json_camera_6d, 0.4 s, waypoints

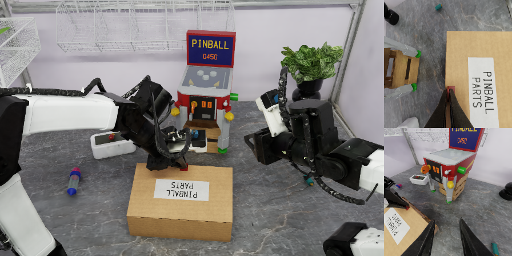R 150 20 773, -46 -16 87, 87 -29 40, 44. L -26 88 815, 54 52 66, -8 81 -58, 3. Camera 678, 0 -81 -58
{"right": {"position": [0.150, 0.020, 0.773], "rotation": [-0.192, -0.943, -0.271, 0.868, -0.292, 0.402], "gripper": 0.044}, "left": {"position": [-0.026, 0.088, 0.815], "rotation": [0.835, -0.267, -0.481, -0.077, 0.809, -0.583], "gripper": 0.003}}

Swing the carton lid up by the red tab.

{"right": {"position": [0.150, 0.021, 0.773], "rotation": [-0.193, -0.943, -0.270, 0.868, -0.292, 0.402], "gripper": 0.044}, "left": {"position": [-0.028, 0.073, 0.780], "rotation": [0.822, -0.130, -0.554, -0.063, 0.946, -0.317], "gripper": 0.000}}
